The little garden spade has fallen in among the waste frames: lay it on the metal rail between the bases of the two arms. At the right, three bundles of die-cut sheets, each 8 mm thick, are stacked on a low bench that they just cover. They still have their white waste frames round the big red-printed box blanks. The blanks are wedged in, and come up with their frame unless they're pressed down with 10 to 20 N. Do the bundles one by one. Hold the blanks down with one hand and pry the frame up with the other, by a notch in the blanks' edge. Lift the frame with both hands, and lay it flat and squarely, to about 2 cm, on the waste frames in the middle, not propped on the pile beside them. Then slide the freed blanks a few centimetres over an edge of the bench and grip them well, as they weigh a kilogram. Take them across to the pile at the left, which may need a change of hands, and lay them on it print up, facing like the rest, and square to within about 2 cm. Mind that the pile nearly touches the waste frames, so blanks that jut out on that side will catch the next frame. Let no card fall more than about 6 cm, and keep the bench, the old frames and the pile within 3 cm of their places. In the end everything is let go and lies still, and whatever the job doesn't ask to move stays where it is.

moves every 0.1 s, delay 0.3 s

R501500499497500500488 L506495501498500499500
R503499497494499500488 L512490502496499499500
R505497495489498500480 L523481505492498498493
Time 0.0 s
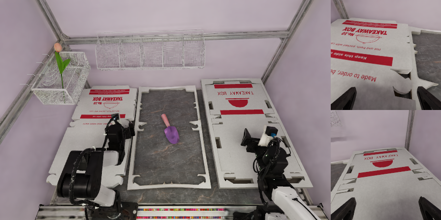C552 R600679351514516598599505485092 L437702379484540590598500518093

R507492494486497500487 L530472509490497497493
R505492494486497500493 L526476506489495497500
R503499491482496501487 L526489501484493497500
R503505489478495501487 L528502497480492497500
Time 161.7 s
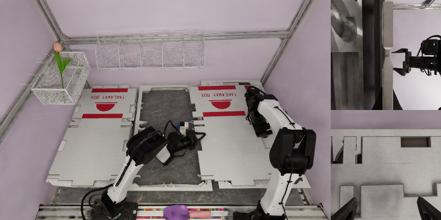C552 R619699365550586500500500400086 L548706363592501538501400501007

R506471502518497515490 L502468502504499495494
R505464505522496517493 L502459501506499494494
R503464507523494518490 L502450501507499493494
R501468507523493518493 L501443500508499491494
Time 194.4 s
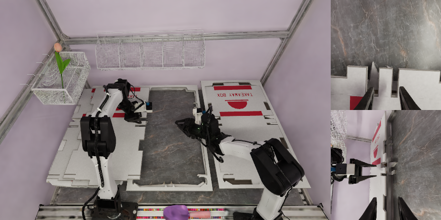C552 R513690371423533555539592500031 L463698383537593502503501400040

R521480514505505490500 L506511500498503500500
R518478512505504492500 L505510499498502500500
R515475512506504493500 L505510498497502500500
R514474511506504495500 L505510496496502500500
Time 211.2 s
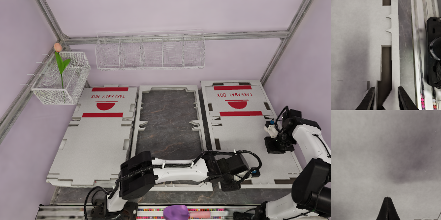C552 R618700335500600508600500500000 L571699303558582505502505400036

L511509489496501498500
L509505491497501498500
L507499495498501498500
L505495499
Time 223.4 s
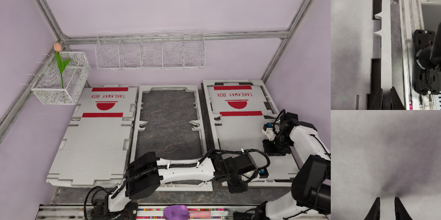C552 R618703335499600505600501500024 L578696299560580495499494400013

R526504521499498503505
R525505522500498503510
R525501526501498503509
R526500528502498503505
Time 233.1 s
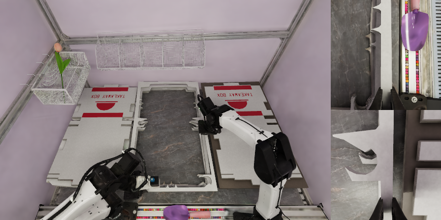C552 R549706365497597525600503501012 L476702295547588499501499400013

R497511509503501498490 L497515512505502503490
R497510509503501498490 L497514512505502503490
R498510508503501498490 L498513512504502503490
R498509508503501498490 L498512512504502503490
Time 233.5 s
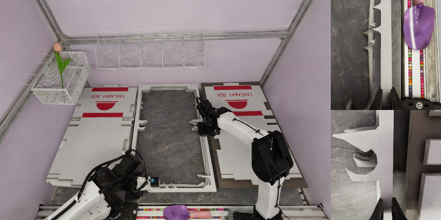C552 R549710366498597525600502501012 L476706295548588499501498400013

R499508508503501498490 L498512512504502503490
R499506508503501498490 L499509511505502503490
R499505507502501498490 L499507510504501503490
R499504506 L499505509504501503490
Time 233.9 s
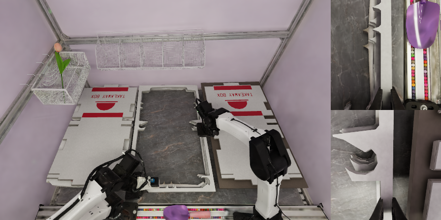C552 R548713367498597524600502501012 L476709296548588499501498400013

R499503506 L499505509504501503490
R499503506 L499505509504501503490
R498503507503501499490 L499505509504501503490
R498502506 L499504508504501502490
R499501505 L500502507503501501490
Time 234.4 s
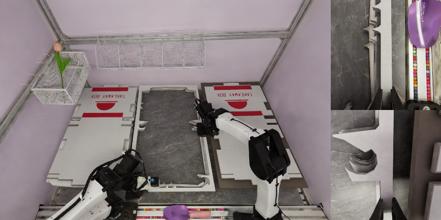C552 R548713367498597525600502500012 L476710297548588499501498400013

R499500503 L501500505503501500490
L501499504
L501498503
L501498503
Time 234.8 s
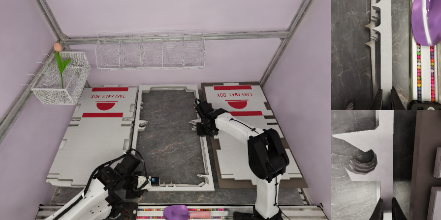C552 R548714368498597526600502500012 L475711298546589500501499400013

L502498503
L502498503
L502498503
L502498502
L502498502
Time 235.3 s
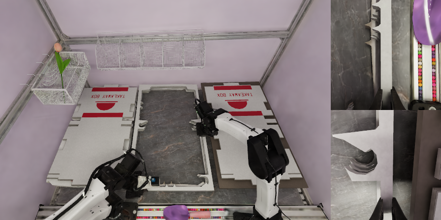C552 R548714368499596526600502500012 L475712298545589500501500400013

L502498502
L502498502
L502498502
L502498501
L502498501
L502498501
L502498501
L502498501
R501500500500500500514 L502498501500500499519
R501500500500500500513 L502498501500500499519
R501500500499500500512 L502498500500500499516
L499501490495501501500
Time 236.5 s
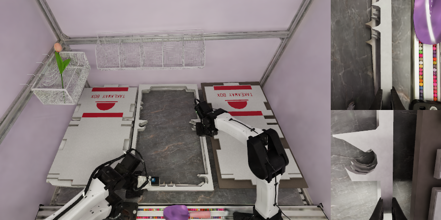C552 R548714368500596527600501500013 L475712299544590501501501400014

L495504485492502502500
L494505484492501503500
R499499500 L495502485492501503500
R498496500 L496499487493501502500
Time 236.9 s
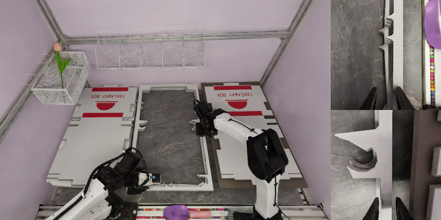C552 R548714368502596527600498499025 L476710303547588509502509400030

R500483500 L501489493493500500500
R502471500500500501500 L504481498493498498500
R513465499501505501508 L512479507490495494500
R524464497501510500508 L517482513486491491500
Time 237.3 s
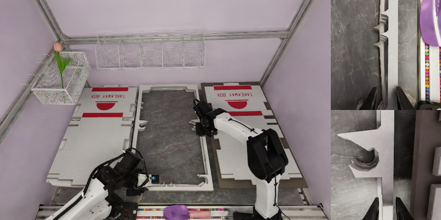C552 R548713368501596527600499500025 L475710301545589505501505400030

R539471496502516499510 L522490517483489488500
R547475497504521498507 L527492520483488486500
R540481498505518498500 L525493517488490487500
R542489495504519497506 L526491519489490485500
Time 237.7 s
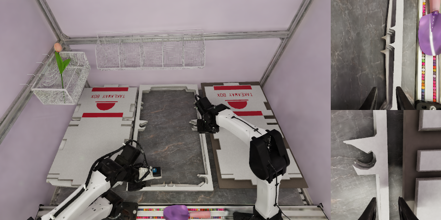C552 R550707369502597526600499495034 L479704305549587501507497400030

R544493495503521496506 L528489522488488484500
R539494496503518497500 L524491520489489486500
R543491497505520497506 L526491522488489486500
R545490496505521497506 L527490523488488485500
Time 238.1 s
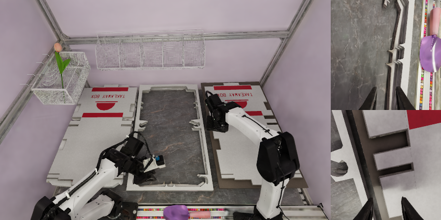C552 R562703369509596527597498477042 L485704311558581494517481403030

R539489496506518497500 L524491521489490487500
R542490498506520496506 L525491523488489486500
R544491497506521496506 L526490525487488485500
R539491498506518496500 L523491522489489487500
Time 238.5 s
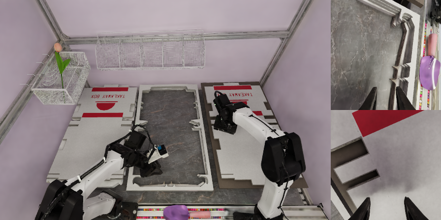C552 R573704368515596525592495461050 L491703316566575492524469408030

R543491497506520496507 L524490523488489486500
R544490497506521496506 L526489525488488485500
R538490498506518496500 L523490523489490486500
R542491497506520496506 L524490524488489486500
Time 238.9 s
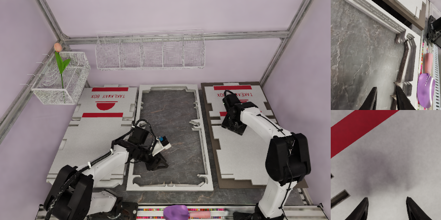C552 R585704368523595523583494444055 L497702323574566492530456415030

R544491496506521495506 L526488526488488485500
R538492497505518496500 L523489523489490487500
R542492497505519495506 L525489525489490486500
R543493498505520495506 L527487526488489485500
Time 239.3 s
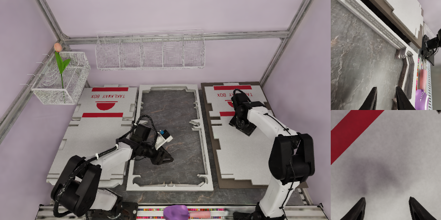C552 R597703368530593521569494428065 L504701330583556494534442426030

R538493499504518495500 L524489523490491486500
R542494499504520495507 L525488524490490486500
R544497499503521495507 L527486526489489485500
R538499497502518495500 L524488522491491487500
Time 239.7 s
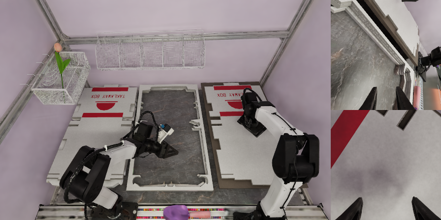C552 R607703368535592518556494418072 L509700337588548498536431437030

R542499495501520495506 L525487524490490486500
R543498494501521495506 L525485527490489485500
R537498496501518495500 L523487525492490487500
R541499493501520495500 L524487527491488486500
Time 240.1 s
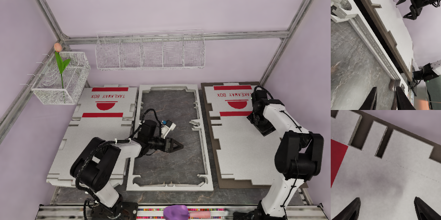C552 R621702369541590514537497407080 L517700344593537503533419451030

R542500492501520495500 L525486530490486486500
R535499494501517495500 L521487526492488488500
R533502493500515495500 L522487529490486487500
R528505493499513496500 L523487531489485485500
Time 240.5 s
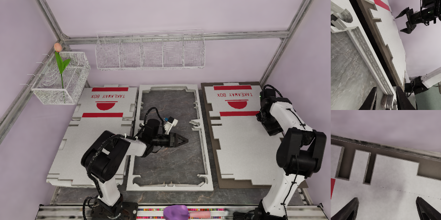C552 R631702369545589509521499402084 L522698350596528507528412462030

R521506494499509497500 L526495532487483483500
R515506494499506497500 L525502528485482483500
R510502494499504497500 L518510520486483484500
R507501495499502497500 L512511514490485486500
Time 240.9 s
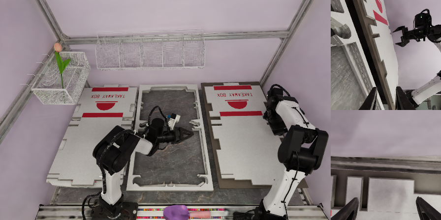C552 R640703369548588503506500400084 L530696358597518516522406476030

R506501495499502497500 L507509511493487487500
R506501496499502497500 L504504509496490489500
R506501495499502497500 L503501507498492491500
R506501495499502497500 L502500505500493492500
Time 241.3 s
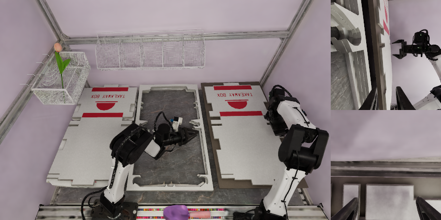C552 R643704368548588501502500400084 L537702363596511527513401494030

R505502495499502498500 L502503503500494494500
R503502496 L501506501500495495500
R502501497 L501507501499496496500
L500506502500496496500
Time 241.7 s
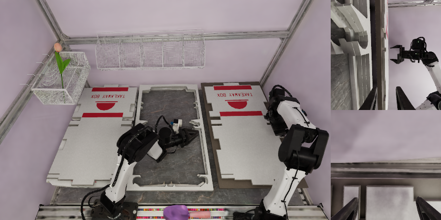C552 R643704368549587501501501400084 L539705364594506533506400500030

L500505501500497497500
L500506500501497497500
L500504500501498498500
L500503500501498498500
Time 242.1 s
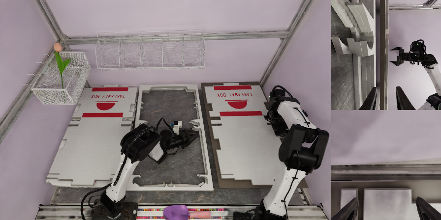C552 R645704368550586500500500400084 L539708365594504535504400502030

hold
hold
L499502499
L499502499
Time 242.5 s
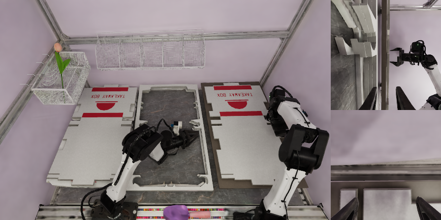C552 R645704367550586500500500400084 L539709365593503536503400502030

L499502499
L499502499
L498501499
L499502499
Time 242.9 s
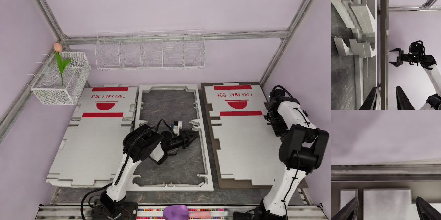C552 R645704367550586500500500400084 L539709365593502536502400501030

L499502498
L499503498
L499503498
L499502499
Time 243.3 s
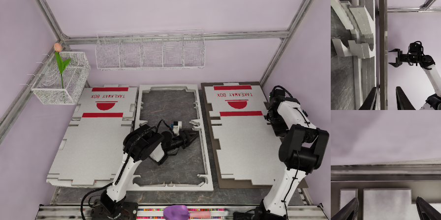C552 R645704367550586500500500400084 L539708365593501537501400500030

hold
hold
hold
R500504500
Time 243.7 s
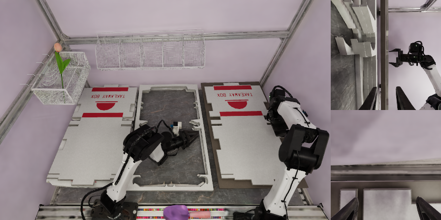C552 R645704367550586500500500400084 L539709365593501537501400501030

R500506500
R501509500
R501510502
R501511503
R501510504
R501508504
R501506504
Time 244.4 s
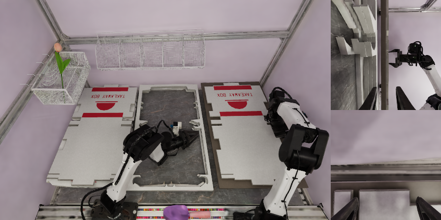C552 R645706366550587499500499400084 L539709365593501537501400501030

R501506503
R501506503
R501506503
R501506503
R501506503
R501506503
R501504503500499500507
R501503503500499500507
R501501504501499500505
R501499504
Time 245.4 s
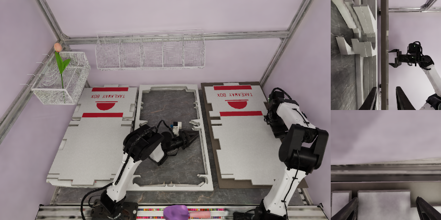C552 R645707366550587498500498400085 L539709365593501537501400501030

R501499504
R501500504
R501502504
R501505504
R500505504
R500504503
R500503504
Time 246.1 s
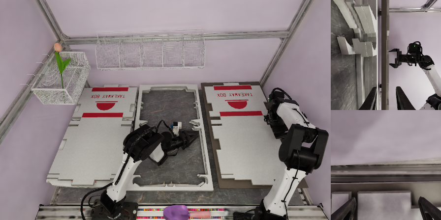C552 R645707366550586499499499400091 L539709365593502537501400501030

R500502504
R500502504
R500502503
R500502503
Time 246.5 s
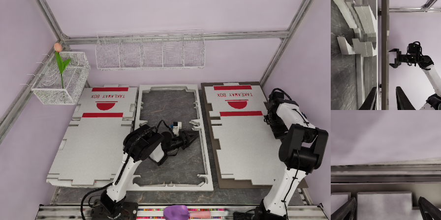C552 R645707366550586499499499400091 L539709365593502537501400501030

R500503502
R499502501
hold
hold
hold
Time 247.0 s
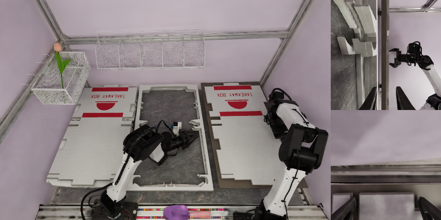C552 R645708367551586500500500400091 L539709365593502537501400501030

hold
R500500500500500500460
R500500500500500500460
R500500500500500500460
R500500500500500500460
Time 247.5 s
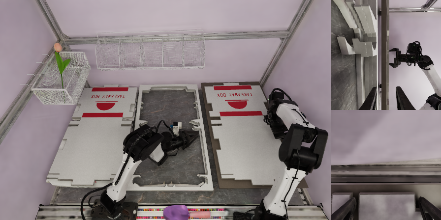C552 R645708367550586500500500400085 L539709365593502537501400501030

R500500500500500500460
R497498501
R494495503501499500490
R486492505502498500490
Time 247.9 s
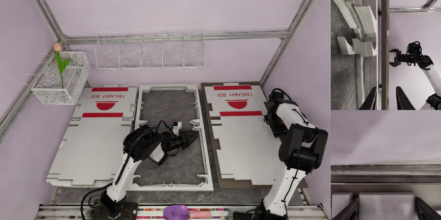C552 R645708367550586500500500400080 L539709365593502537501400501030

R479489506502498500490
R466490504502498501490
R452490503502498501490
R439490502502497502490
R431491502502497504490
R428490501502496505490
R428491499502496507490
R430491497502497508490
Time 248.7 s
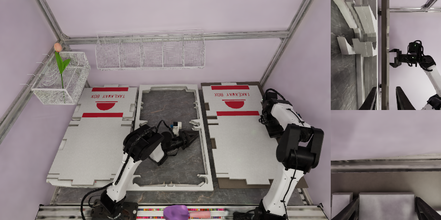C552 R638708367553585499499500400080 L539709365593502537501400501030

R429492496502498509490
R434491496502498509490
R438491496502498509490
R456493496502499508490
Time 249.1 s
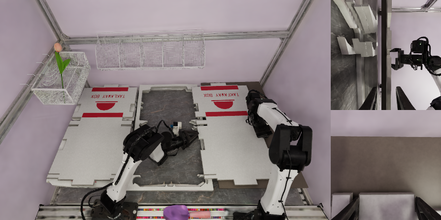C552 R623708368554584500501500400080 L539709365593502537501400501030

R472495496501500507490
R486498496500501504514
R493500494500502503508
R494496494500502503507
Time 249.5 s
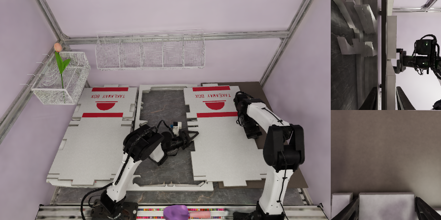C552 R612708367553585501502500400080 L539709365593502537501400501030

R495491493499502503500
R496482493499502503500
R498473493499502503500
R498474494500502503500
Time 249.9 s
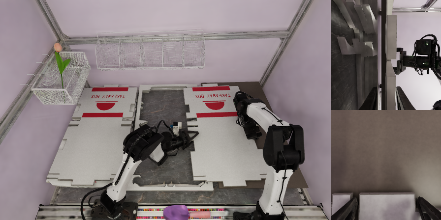C552 R612708367553585501502500400088 L539709365593502537501400501030

R499477497
R499482496
R499482497
R499482499503501500500
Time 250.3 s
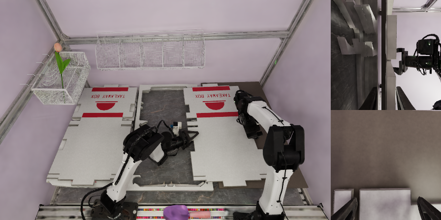C552 R611706366551586499502498400087 L539709365593502537501400501030

R500482499503501500500
R500483500503501500500
R500487500503501500500
R500493500
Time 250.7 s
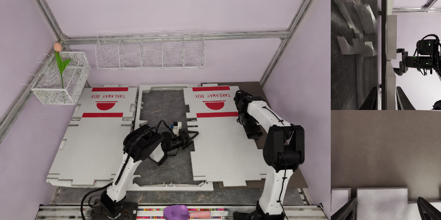C552 R611705365550586498502496400087 L539709365593502537501400501030

hold
R500502500
R500502500
R500502501
